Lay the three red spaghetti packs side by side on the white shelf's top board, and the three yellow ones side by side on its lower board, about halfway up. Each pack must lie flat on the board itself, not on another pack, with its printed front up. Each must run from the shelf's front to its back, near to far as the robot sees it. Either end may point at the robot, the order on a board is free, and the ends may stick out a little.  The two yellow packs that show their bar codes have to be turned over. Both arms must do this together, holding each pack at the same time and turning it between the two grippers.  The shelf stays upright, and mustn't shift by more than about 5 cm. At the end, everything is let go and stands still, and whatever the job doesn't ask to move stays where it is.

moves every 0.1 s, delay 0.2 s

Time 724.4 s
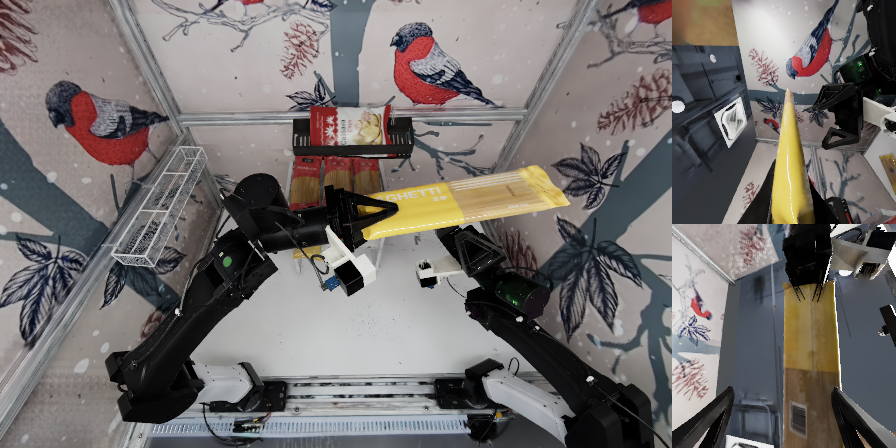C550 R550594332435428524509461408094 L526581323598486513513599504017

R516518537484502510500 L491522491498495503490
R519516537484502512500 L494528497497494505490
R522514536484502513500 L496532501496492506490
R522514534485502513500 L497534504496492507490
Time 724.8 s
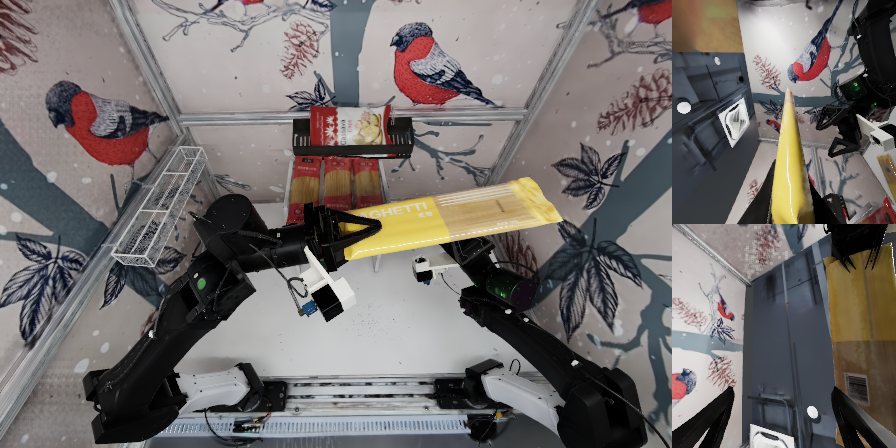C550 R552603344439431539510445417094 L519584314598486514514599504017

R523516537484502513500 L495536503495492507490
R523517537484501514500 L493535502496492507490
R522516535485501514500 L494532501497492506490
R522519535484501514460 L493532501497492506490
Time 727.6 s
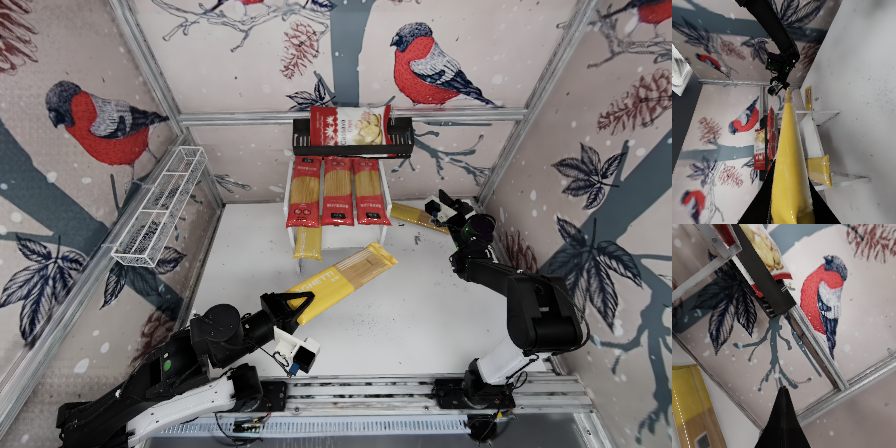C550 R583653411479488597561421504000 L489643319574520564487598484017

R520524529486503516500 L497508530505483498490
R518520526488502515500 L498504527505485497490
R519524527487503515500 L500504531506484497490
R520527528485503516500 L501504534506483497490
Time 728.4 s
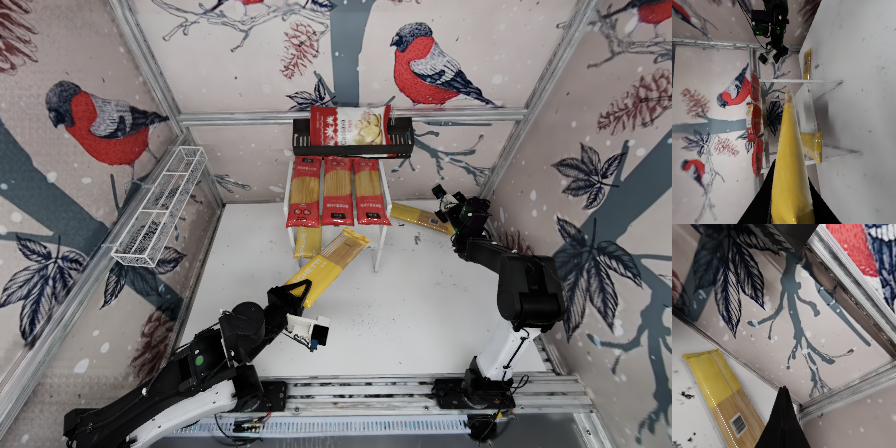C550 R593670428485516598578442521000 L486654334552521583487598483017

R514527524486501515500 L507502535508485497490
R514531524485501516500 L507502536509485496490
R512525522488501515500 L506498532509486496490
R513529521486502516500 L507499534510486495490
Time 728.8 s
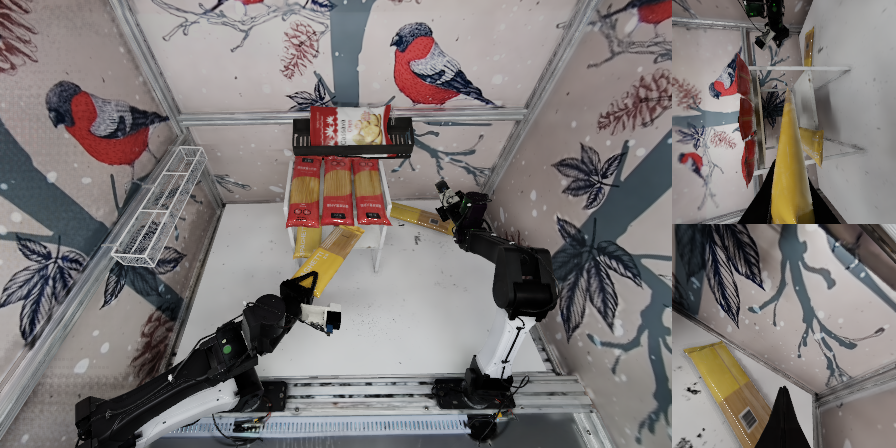C550 R596679435485528595585455527000 L489658343541520589487598484017

R513533521485502516500 L508499536511485495490
R512527520487501514500 L507499532510486495490
R513531520486502515500 L507502534510486496490
R513536519484502516500 L506503535511485495490
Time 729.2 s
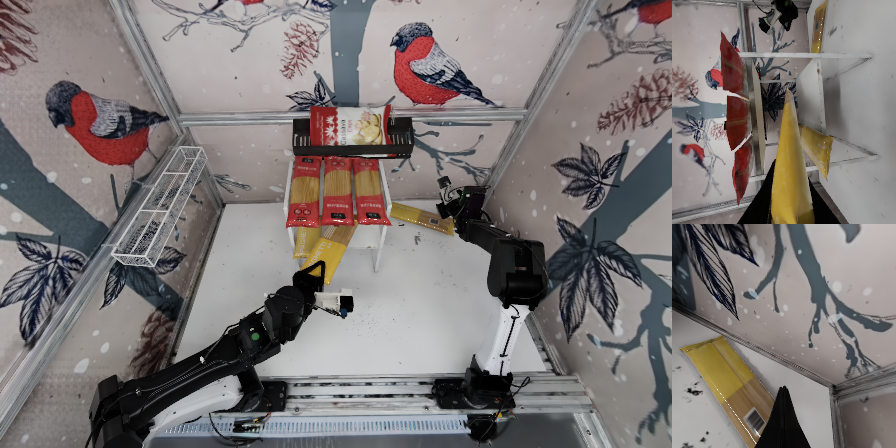C550 R600688441484540590590468530000 L493662353531516594489598487017

R510529516488501514500 L503500530510487495490
R510534515486502514500 L503504531510486496490
R509537514485502514500 L503503531511486495490
R508528514489501512500 L503501527510488495490
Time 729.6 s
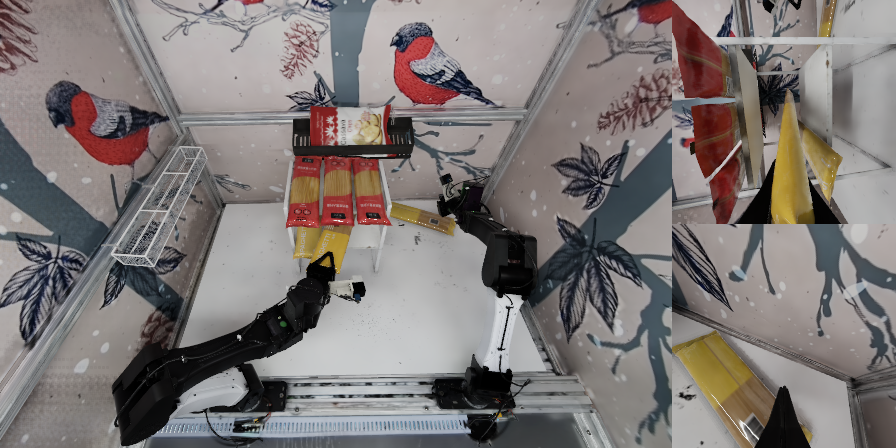C550 R602696446482549585593480531000 L496665361522512597490599490017

R507530510489501511500 L502501526510489496490
R507530507489501511500 L501494523511490495490
R507526509491502510500 L501490523512490493490
R506524507492501509500 L501490521510490494490
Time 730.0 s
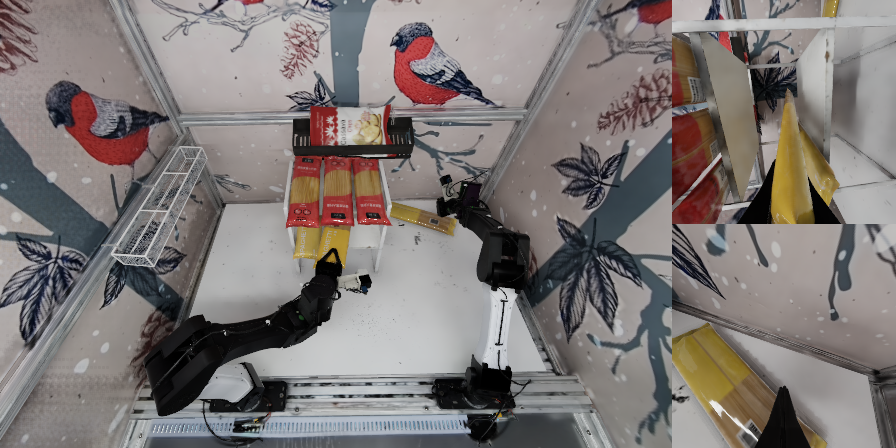C550 R604705450480557579595491531000 L499672369513508599490599494017

R504518504494501507500 L499488514508493495490
R504514504496501506500 L498489512508494495490
R504512504497501506500 L498492510507495496490
R504511505497501506500 L499497511506495498490
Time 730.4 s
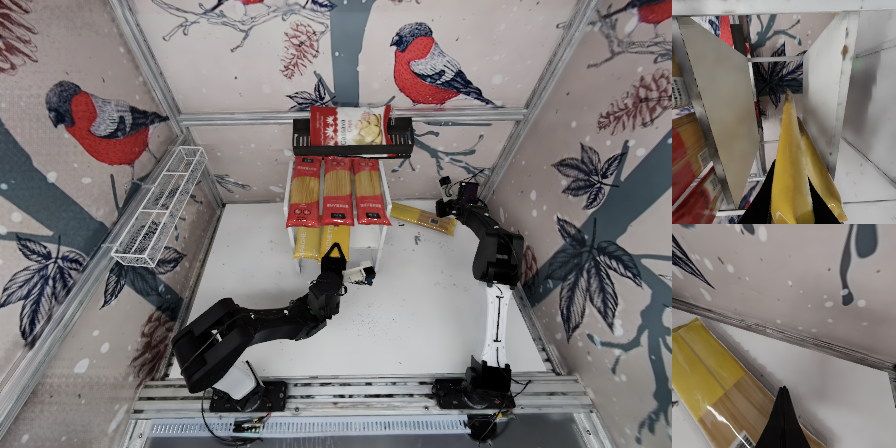C550 R605711452479563575595497530000 L500671374507501600494600500017

R504512505497500506500 L499501511504495499490
R504513505497500505500 L500501510504496499490
R504513504497500505500 L500501510504496499490
R505512504498501505500 L500501509504496499490
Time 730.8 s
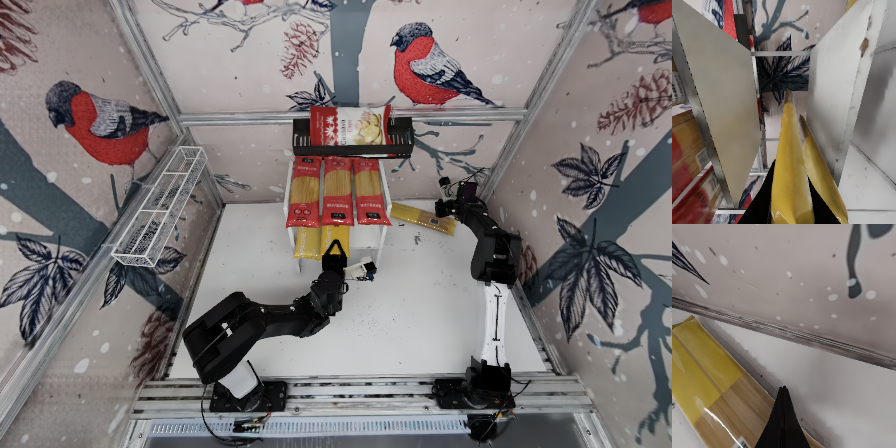C550 R605713453478564573596499529000 L500672377504499600495600502017

R505509503499501505500 L499500506503497500490
R505506503500501505500 L499499504503498500490
R505503503500500504500 L498498503
R505502503501500504500 L499498503
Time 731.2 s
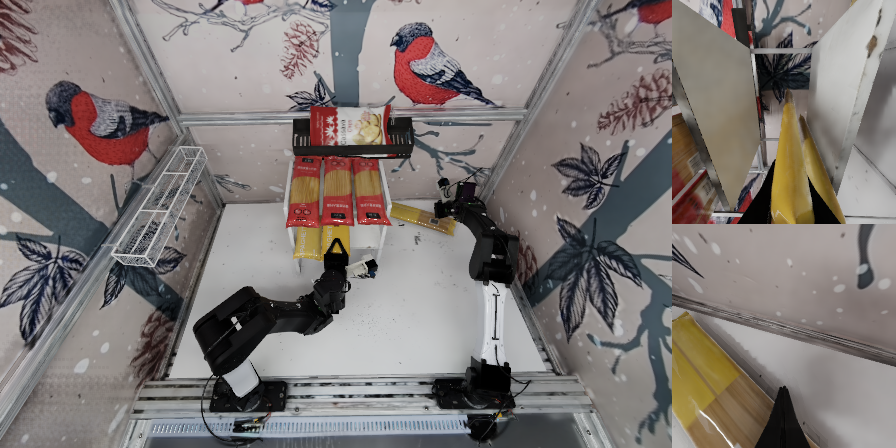C550 R605715453478566572596501529000 L500672378501497600495600503017

R505502503501500504500 L499500503
R504504503501500504500 L499502503
R504503503501500503500 L499502502
R502502503
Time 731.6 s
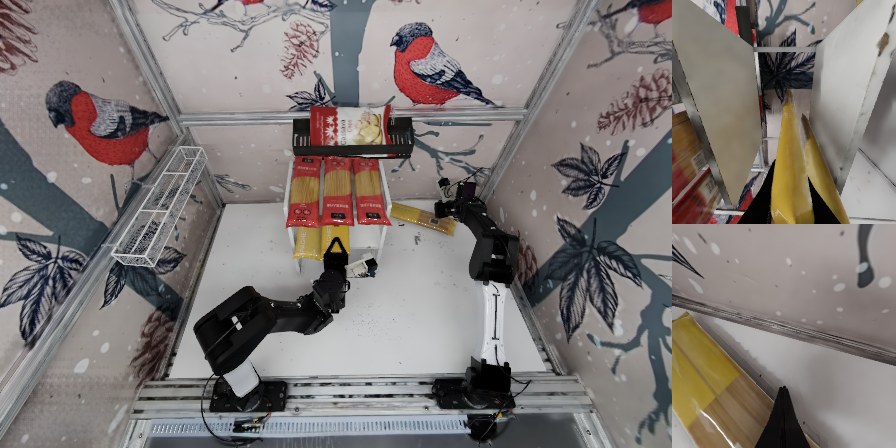C550 R606716453477566571596503529000 L500672379501495600496600505017

R500498503
R498495503
R498495503
R499497502
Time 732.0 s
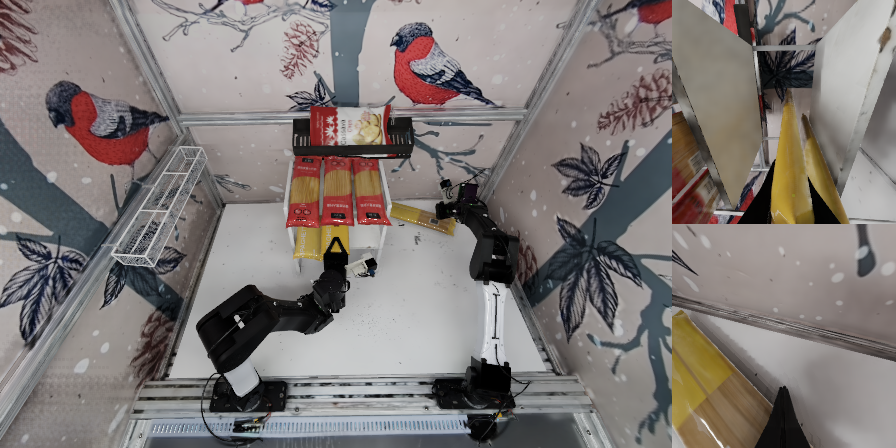C550 R606717453476566571596504529000 L500672379500494600496600506017

R499498501
hold
hold
hold
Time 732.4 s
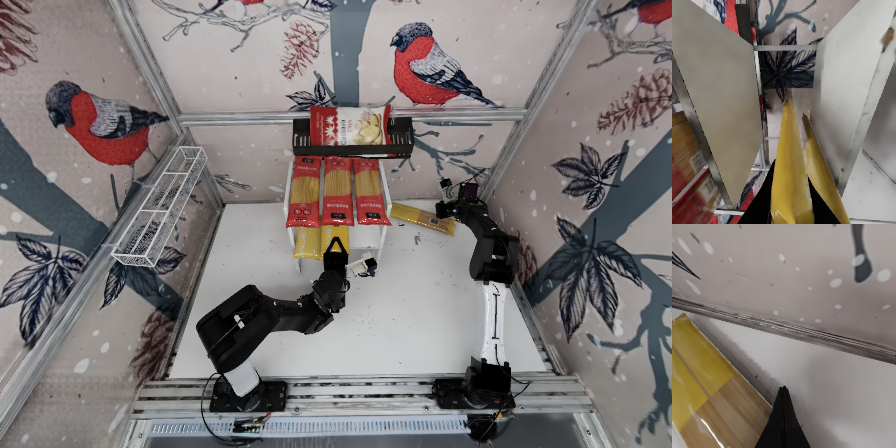C550 R606716453476565572596504529000 L500672379500494600496600506017

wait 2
R500507501498500499500 L498506502
R500515503497500499500 L496511503
R500520503495501499500 L496518503499500500490
R501528499493501498500 L497522501498501500490
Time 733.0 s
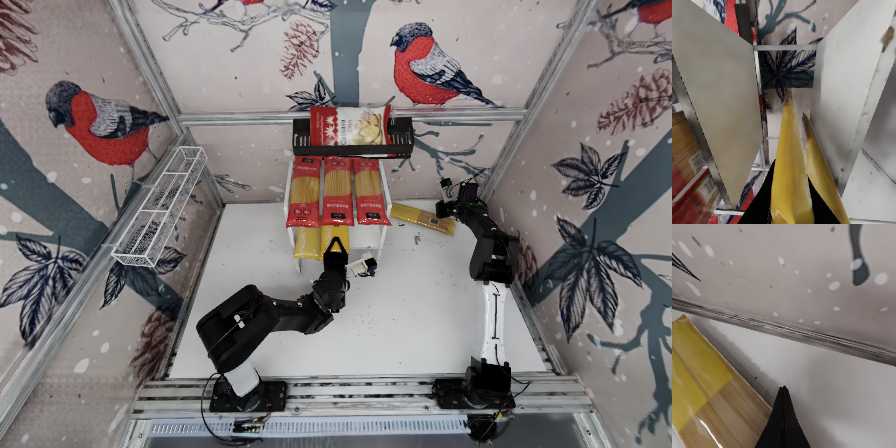C550 R607716455476564573596503529000 L499673380499495600495600505017

R500531495491501498500 L499524498497502500490
R500529495491501498500 L500525497496502500490
R499525496492500498500 L500524497496502500490
R498523496493500497500 L500522497496502500490
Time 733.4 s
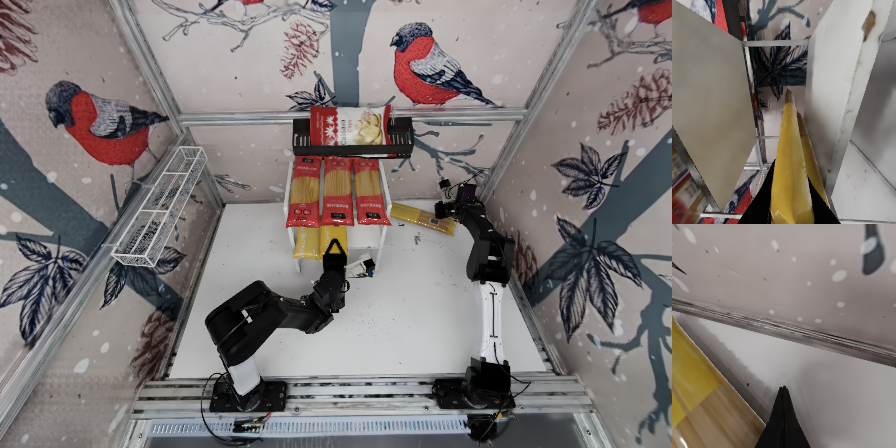C550 R607721456476566571596504528000 L499678381498497600494600503017

R498519495493500497500 L499521496497502499490
R498518493493500498500 L498521496497502499490
R496518489494500498500 L498517496497502499490
R496517485494500498500 L498512496
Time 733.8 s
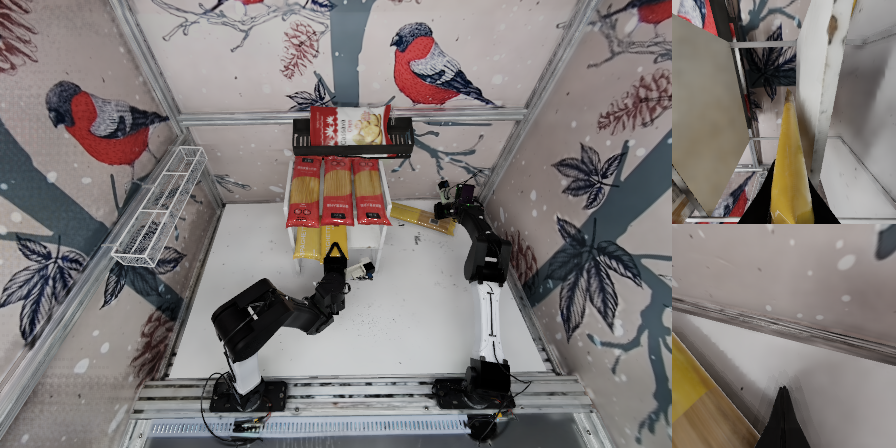C550 R607723457477567570596504528000 L499683381499499600494600501017

R494517481494500498500 L497508496498501499540
R492514476492500498500 L497508496498500500540
R490512474492500499500 L497509496498500501540
R489511474492500499500 L497516497495500504517
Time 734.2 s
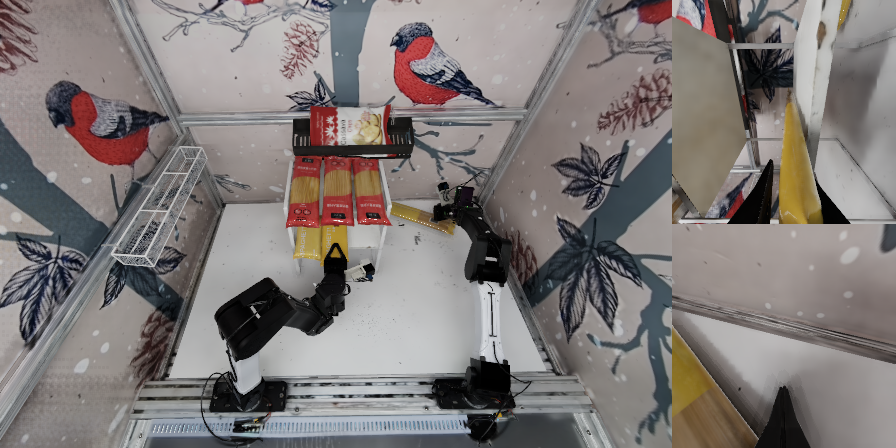C550 R607725455477567571596503527000 L499681381500496600499600504057

R487508473493499499500 L497519497494500505511
R486508472493499499500 L497519497494500506500
R486508471493500499500 L497519497494500506500
R487508473493500499500 L498517498495500506500
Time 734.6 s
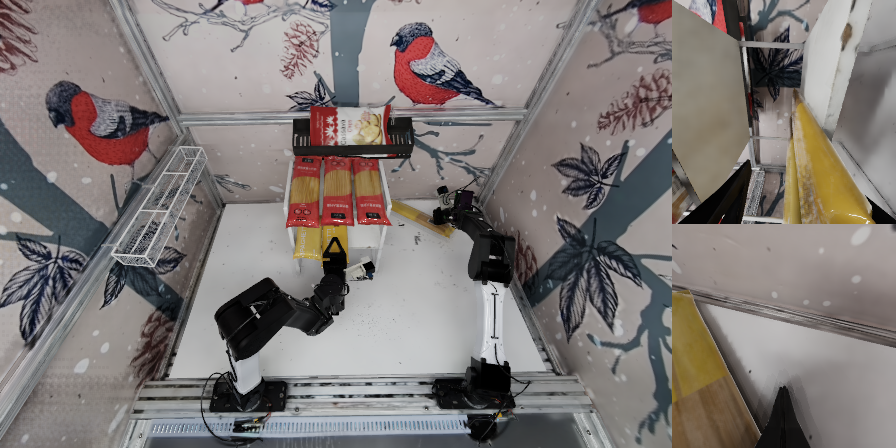C550 R605725450477567571596503528000 L499682380500496600500600504070

R488508475494500499500 L500513499495500505500
R490508480494500499500 L500510500496500504500
R491508481493500499500 L500507500497500503500
R491508480493500500500 L500504500
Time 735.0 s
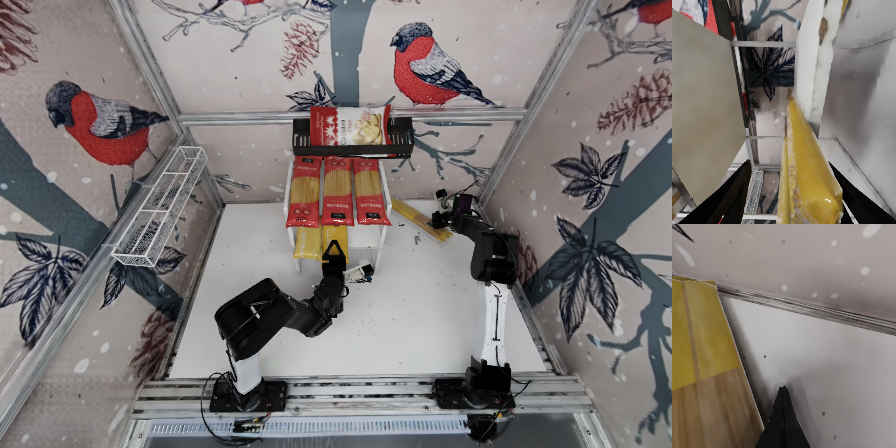C550 R603725447478567571596502528000 L498685380500500600496600500070

R490509478493500500500
R490509476492500500500
R490509478492500500500
R492509481492500500500
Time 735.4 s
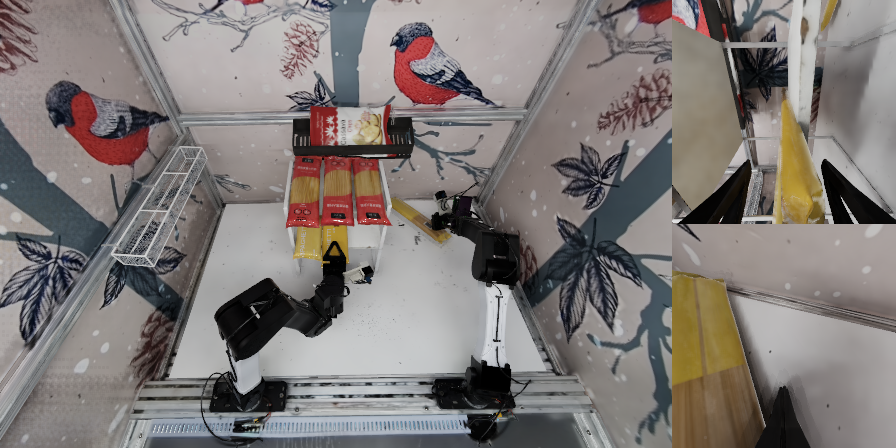C550 R602725445477566571596502528000 L498686380500501600495600499070

R493509483493501500500
R493509484493501500500
R493509484492501500500
R494509484492500499500
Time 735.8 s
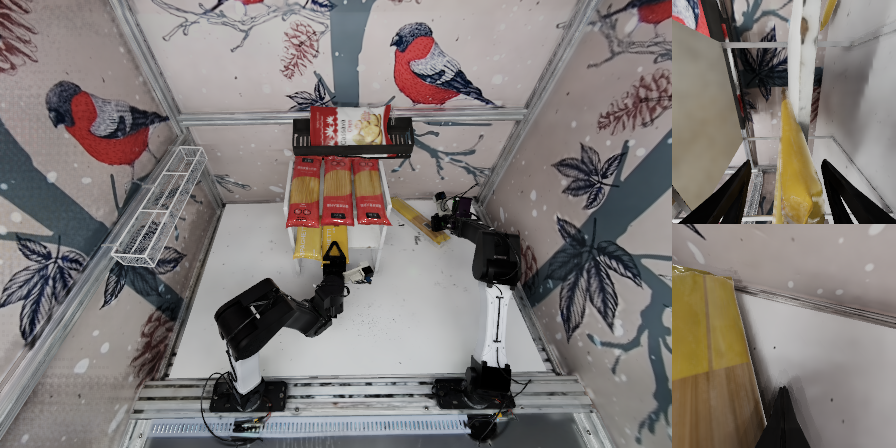C550 R602725444477566571596502528000 L498686380500501600495600499070

R494509485492500500500
R496509488493500500500
R498508491495500500500
R499507494496500500500
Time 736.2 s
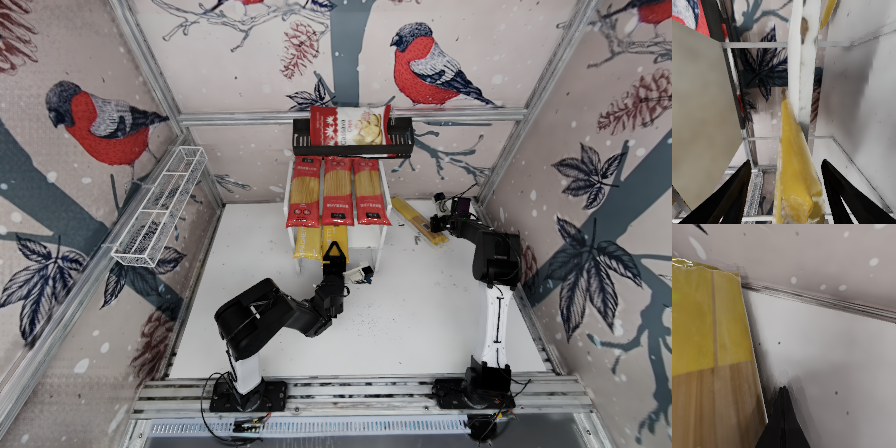C550 R600725441478569569596503528000 L498686380500501600495600499070

R500507495
R501507496
R501506497
R501506497
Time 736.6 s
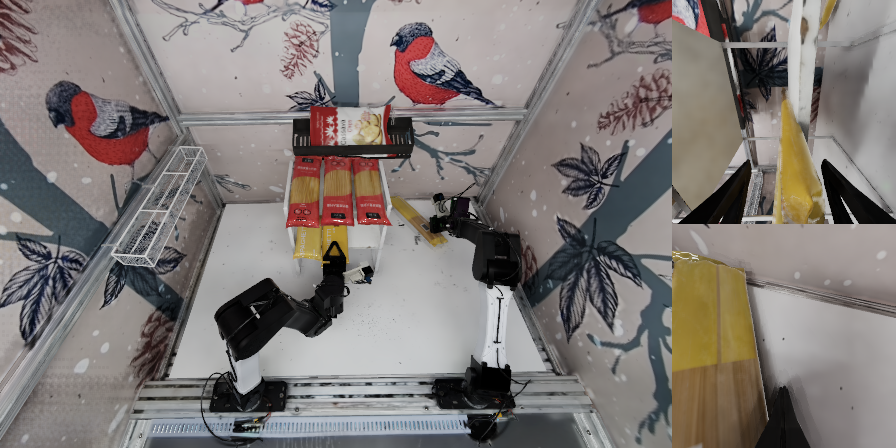C550 R600725441478570568596503528000 L498686380500501600495600499070

R501506497
R501505498
R501506497
R501505498
R501505498
R501504499
R501504499
R501504499
R501504499
R501504499
R501504499
R501503499
R501503499
R501503499
R500503499
R500503499
R501494501
R502485502
R502474505
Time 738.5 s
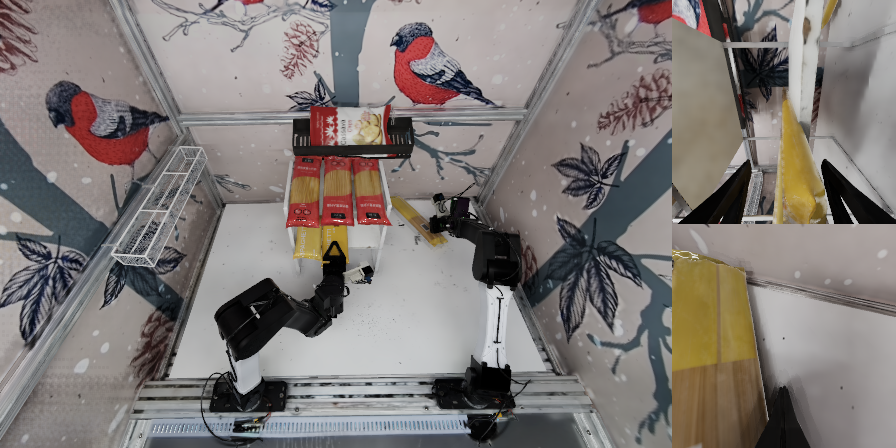C550 R600725440478570568596503528000 L498685380500501600495600499070

R502465508
R501463510504499500540 L514499493499502498500
R501462514508498500540 L528498487498503495500
R499463516510497500540 L533498485498503494500
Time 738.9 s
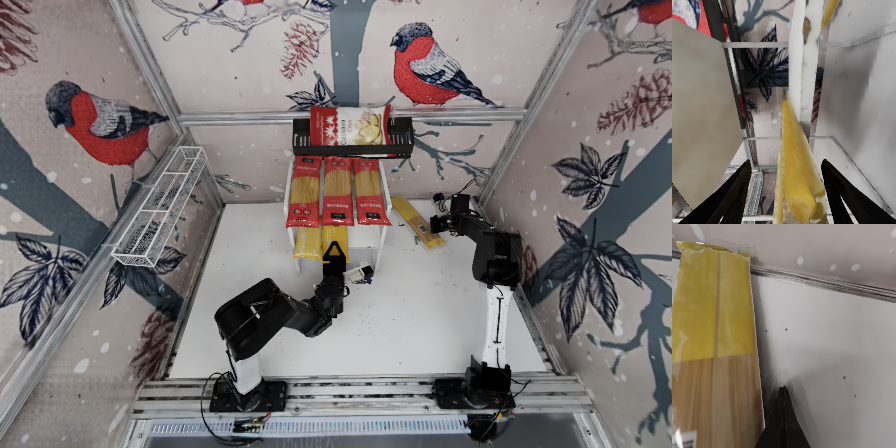C550 R600725438478577560596507527014 L498685380500501600495600499070

R499458520513496500540 L538496485496504491500
R497456521514495500540 L537498486494503489500
R496455522515495500529 L537501485492503489500
R496453522515493500513 L536502482489504486500
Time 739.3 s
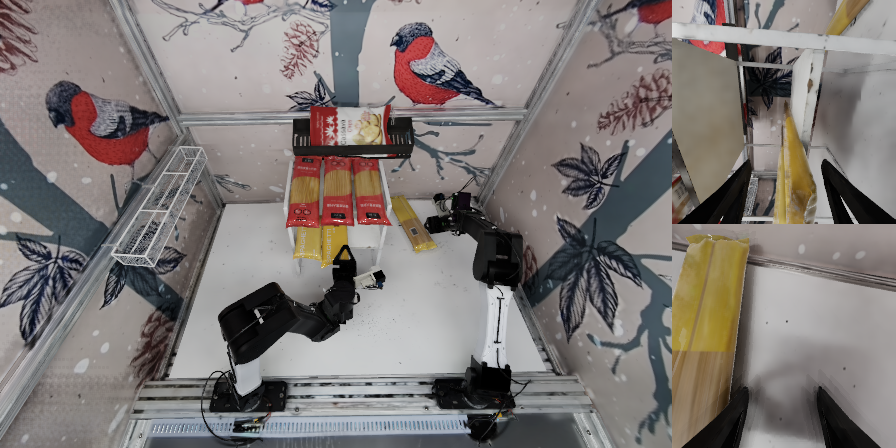C550 R600725436477579556596508528082 L511684374506502600505600498070

R495450522516492500505 L532503481487505483500
R494447523516491501500 L525504482484505481500
R494446524517491502500 L521503483483505480500
R494443526518490502500 L516504484482505480500
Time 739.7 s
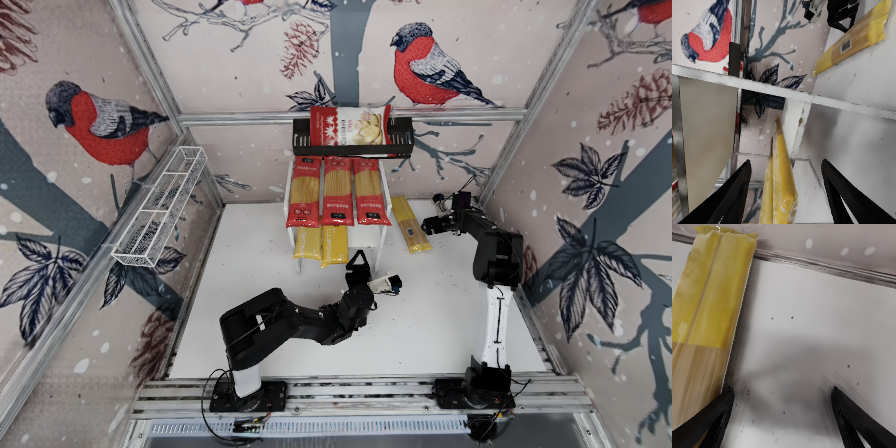C550 R599725434475581553595509531094 L522683367514510599522597487070

R494444526519490502500 L515505483482506480500
R493444525519490502500 L513506483481507480500
R492446525519490502500 L512505483480507480500
R492445525519489502500 L510503483480507480500
